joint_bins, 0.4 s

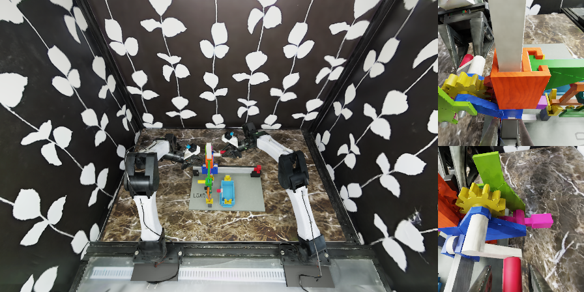R joints 23 141 119 -40 -56 -49, 462 31 110, -7 87 -49, 99 0 -13, 34. L joints 0 119 85 -55 66 91, 384 151 130, 1 -91 -40, -100 0 -2, 14. Camera -124 59 883, 63 0 -77, 1 -100 1

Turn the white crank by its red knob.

128 127 126 131 128 128 81 128 128 128 128 128 128 33
